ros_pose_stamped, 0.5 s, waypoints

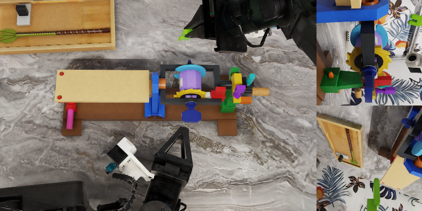R 371 -77 225, 20 61 -76, -94 -9 -32, 7. L 218 -65 112, 96 -30 -1, 0 -5 100, 30. Camera -4 -6 834, 36 -2 -93, 1 -100 3
right_pose: {position: {x: 0.3707, y: -0.0768, z: 0.2255}, orientation: {x: -0.729, y: 0.592, z: 0.124, w: 0.320}}
right_gripper: {position: 0.0074}
left_pose: {position: {x: 0.2178, y: -0.0646, z: 0.1116}, orientation: {x: 0.582, y: 0.407, z: 0.431, w: 0.556}}
left_gripper: {position: 0.0304}

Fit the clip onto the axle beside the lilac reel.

right_pose: {position: {x: 0.3689, y: -0.0929, z: 0.1995}, orientation: {x: -0.681, y: 0.674, z: 0.200, w: 0.206}}
right_gripper: {position: 0.0000}
left_pose: {position: {x: 0.2184, y: -0.0647, z: 0.1116}, orientation: {x: 0.580, y: 0.409, z: 0.432, w: 0.558}}
left_gripper: {position: 0.0314}
